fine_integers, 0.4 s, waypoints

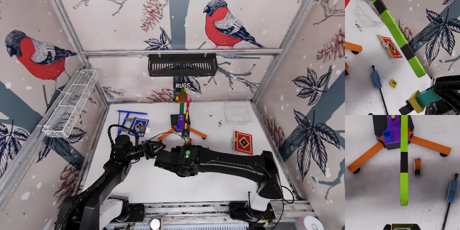R 218 16 225, 75 -8 -66, -14 -99 -4, 16. L 247 116 212, 33 -93 -13, -65 -32 69, 44. Camera -126 65 876, 65 -1 -76, -2 -100 -1
21799,1577,22542,28328,-2250,12864,1574,24741,11621,21206,17257,-4036,8419,4402

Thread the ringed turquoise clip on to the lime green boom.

22656,1256,22236,27616,-2175,13304,0,24737,11622,21219,17254,-4039,8423,4518
